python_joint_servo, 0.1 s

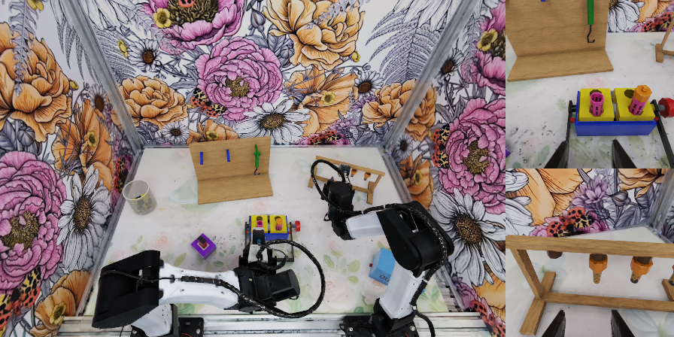R joints 17 106 40 46 32 10, 459 -255 112, 93 -27 -26, -28 -96 2, 35. L joints -79 86 43 -18 -67 -59, 204 48 139, 94 -1 -35, -1 -100 -1, 34. Camera -134 67 880, 65 -1 -76, -1 -100 0
right.servo_j([0.294, 1.852, 0.703, 0.811, 0.562, 0.168])
right.gripper.move(0.035)
left.servo_j([-1.381, 1.503, 0.758, -0.320, -1.164, -1.024])
left.gripper.move(0.034)

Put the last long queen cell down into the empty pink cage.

right.servo_j([0.276, 1.908, 0.757, 0.805, 0.592, 0.192])
right.gripper.move(0.037)
